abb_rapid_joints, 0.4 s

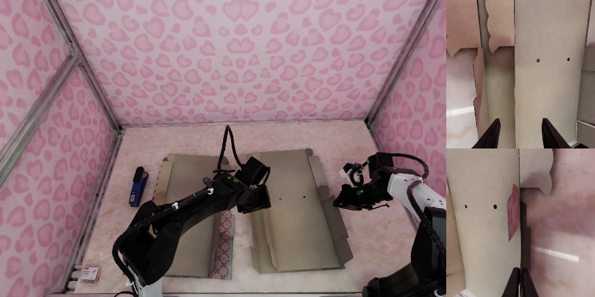R joints -12 90 57 -48 -28 -6, 304 -286 77, 22 43 -88, -2 -90 -44, 1. L joints -45 106 79 -34 8 -50, 305 -31 101, 23 -43 -87, 1 -90 44, 43. Camera -100 65 897, 63 2 -78, -3 -100 -5
T_ROB_R: MoveAbsJ [-11.8,90.1,56.6,-47.9,-27.9,-5.9], vmax, fine, tool0;
T_ROB_R: g_MoveTo 1.2;
T_ROB_L: MoveAbsJ [-45.4,105.7,78.6,-34.4,7.9,-49.9], vmax, fine, tool0;
T_ROB_L: g_MoveTo 42.6;

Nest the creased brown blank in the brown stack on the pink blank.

T_ROB_R: MoveAbsJ [-11.7,91.5,57.4,-47.5,-28.6,-7.1], vmax, fine, tool0;
T_ROB_R: g_MoveTo 0.0;
T_ROB_L: MoveAbsJ [-46.4,107.6,76.4,-28.9,7.0,-51.7], vmax, fine, tool0;
T_ROB_L: g_MoveTo 43.6;
